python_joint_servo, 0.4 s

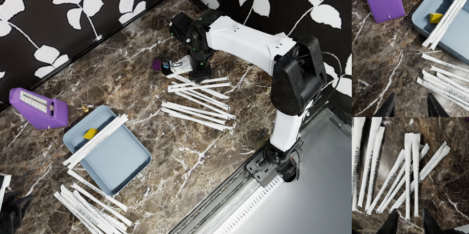R joints 4 111 89 -69 0 -53, 362 -278 89, -3 0 -100, 84 -55 -3, 37. L joints 20 102 83 -58 32 67, 384 345 141, 34 -45 -82, -78 -62 1, 43. Camera 138 13 781, 22 -20 -96, -65 -76 0
right.servo_j([0.077, 1.939, 1.561, -1.210, 0.004, -0.924])
right.gripper.move(0.037)
left.servo_j([0.356, 1.788, 1.450, -1.010, 0.550, 1.165])
left.gripper.move(0.043)

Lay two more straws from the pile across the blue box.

right.servo_j([0.085, 1.999, 1.454, -1.027, 0.006, -0.929])
